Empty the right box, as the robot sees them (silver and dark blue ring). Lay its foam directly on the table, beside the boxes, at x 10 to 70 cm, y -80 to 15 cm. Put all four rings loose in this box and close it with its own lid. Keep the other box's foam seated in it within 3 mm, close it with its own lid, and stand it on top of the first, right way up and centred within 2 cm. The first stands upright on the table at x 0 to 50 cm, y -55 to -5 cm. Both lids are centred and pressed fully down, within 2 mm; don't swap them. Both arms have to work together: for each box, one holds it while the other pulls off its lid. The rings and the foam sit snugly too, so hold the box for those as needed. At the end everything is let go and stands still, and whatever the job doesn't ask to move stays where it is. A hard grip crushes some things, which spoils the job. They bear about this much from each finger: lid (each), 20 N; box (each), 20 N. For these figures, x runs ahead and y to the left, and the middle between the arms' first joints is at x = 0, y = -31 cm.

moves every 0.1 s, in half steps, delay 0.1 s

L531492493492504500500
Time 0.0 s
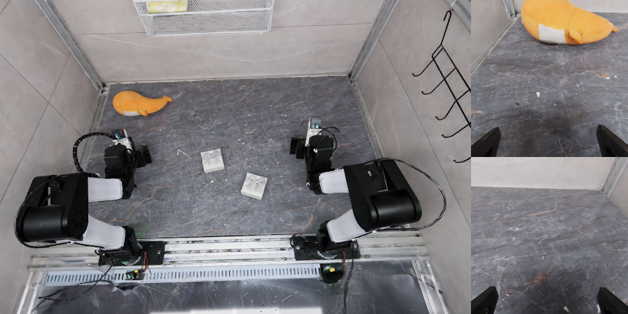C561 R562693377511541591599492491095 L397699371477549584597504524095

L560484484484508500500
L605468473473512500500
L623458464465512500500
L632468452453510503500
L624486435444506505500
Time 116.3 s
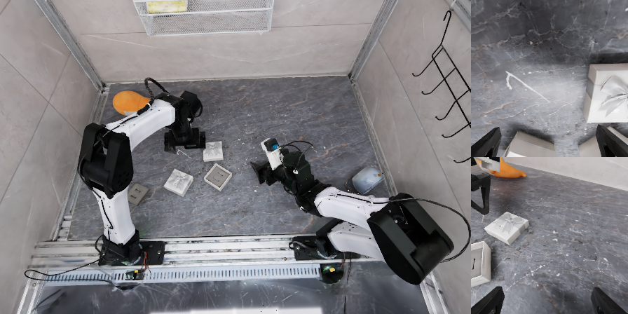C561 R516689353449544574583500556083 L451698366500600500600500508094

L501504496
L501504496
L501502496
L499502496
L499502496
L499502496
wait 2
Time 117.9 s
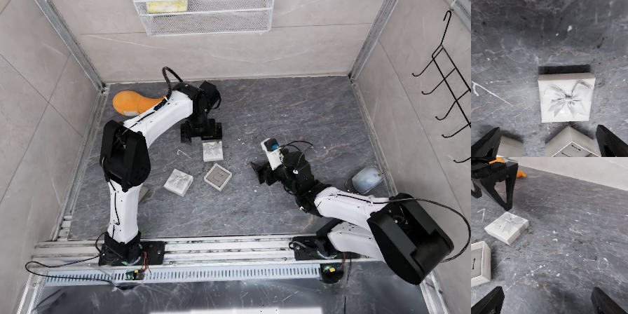C561 R516689353449544574583500556084 L468694372502600502600498507094

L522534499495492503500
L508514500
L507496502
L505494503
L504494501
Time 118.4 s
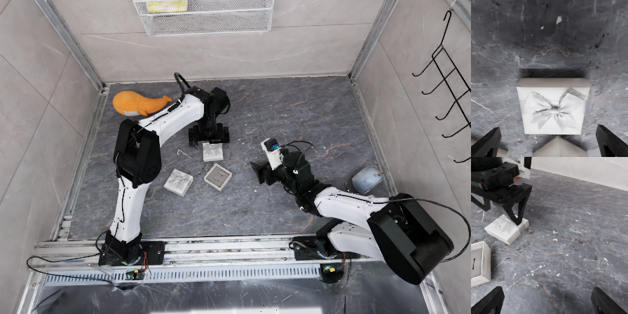C561 R516689353449544574583500556084 L471700371499600498599501510094

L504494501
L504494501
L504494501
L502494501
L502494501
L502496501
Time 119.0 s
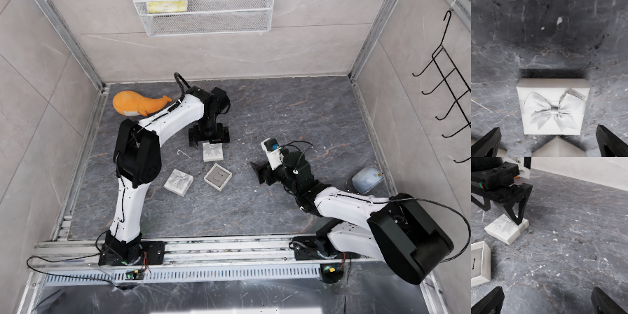C561 R516689353449544574583500556084 L471700371500600499599501511094

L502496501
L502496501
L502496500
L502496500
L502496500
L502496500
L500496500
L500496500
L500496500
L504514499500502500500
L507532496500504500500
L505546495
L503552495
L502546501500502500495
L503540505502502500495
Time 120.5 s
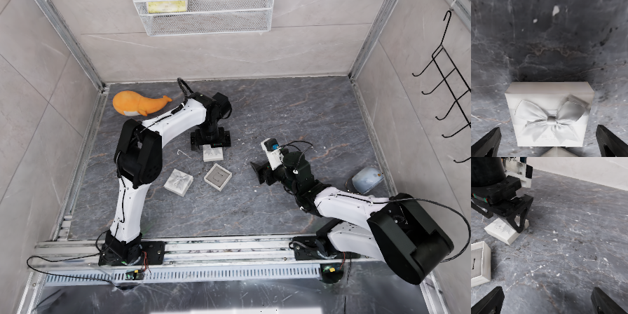C561 R516689353449544574583500556084 L472705370500600499600500510093

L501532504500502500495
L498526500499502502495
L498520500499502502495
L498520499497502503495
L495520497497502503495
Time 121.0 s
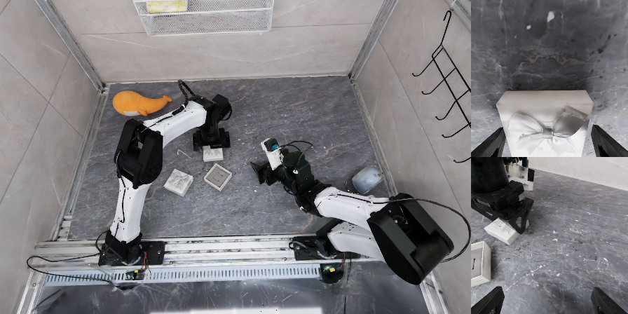C561 R516689353449544574583500556084 L473707371501600501600499510084

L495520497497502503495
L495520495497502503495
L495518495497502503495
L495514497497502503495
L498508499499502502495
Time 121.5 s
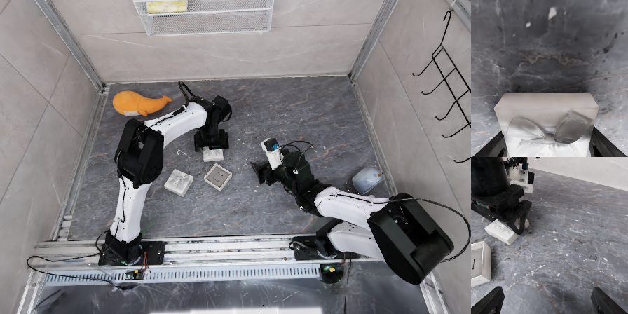C561 R516689353449544574583500556084 L473709371501600500600500510075

hold
hold
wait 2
L500476500
L500452500
L499414488500506500500
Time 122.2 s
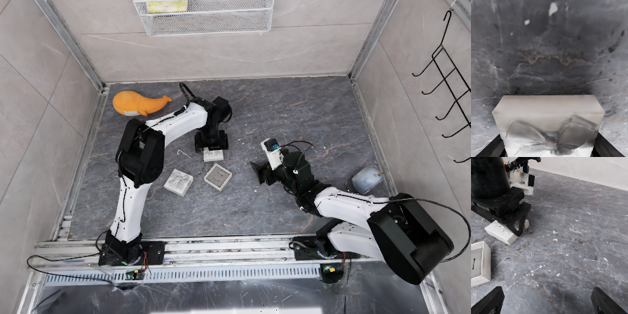C561 R516689353449544574583500556084 L472709370500600499600500509073

L498382476500510500500
L493398428500536500500
L491412387502558500500
L488434357503574497500
L493452360505580497500
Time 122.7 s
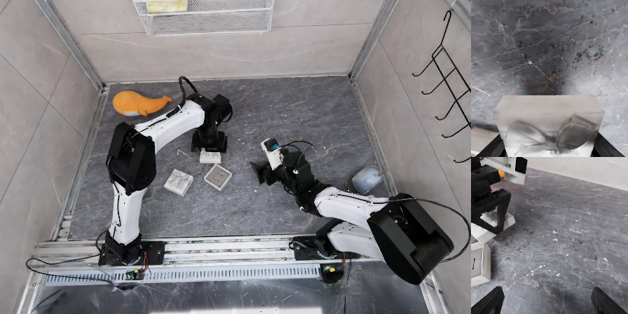C561 R516689353449544574583500556084 L472697359498600496599502490073

L498466387507572494500
L501470411508564492500
L504474439508550490500
L503474454508538490500
L505476478508522492500
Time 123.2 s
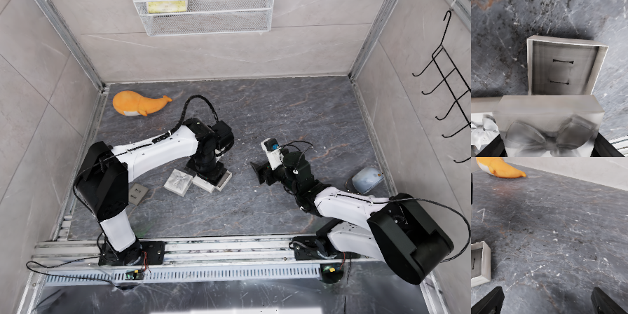C561 R516689353449544574583500556084 L470694335496600495586501448073

L504478493508512492500
L505478503508504492500
L503478503506500492500
L503476503506500492500
L503476503506500492500
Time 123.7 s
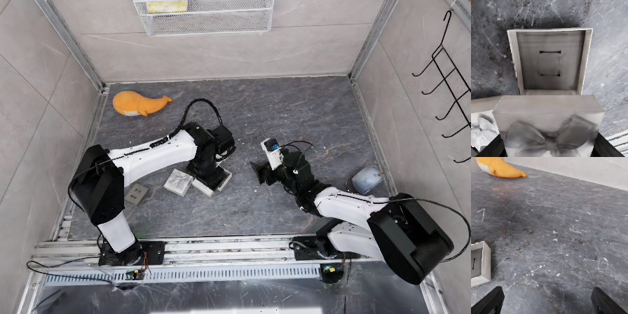C561 R516689353449544574583500556084 L470694333496600496581501442073

L501480504505500495500
L500488502
hold
hold
hold
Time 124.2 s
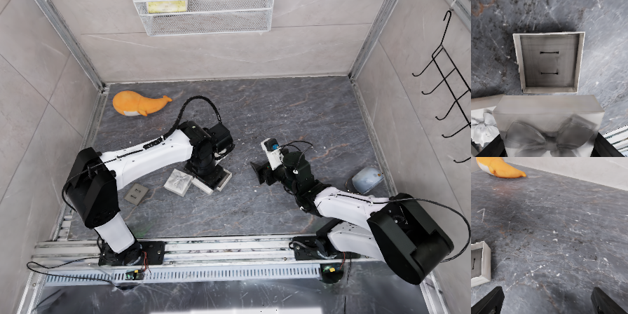C561 R516689353449544574583500556084 L471691333499600499581500442073

L505506521503498485500
L510510543505496470500
L516516552505496462500
L527518553508498457500
L537524534506504466500
L542530519504506474500
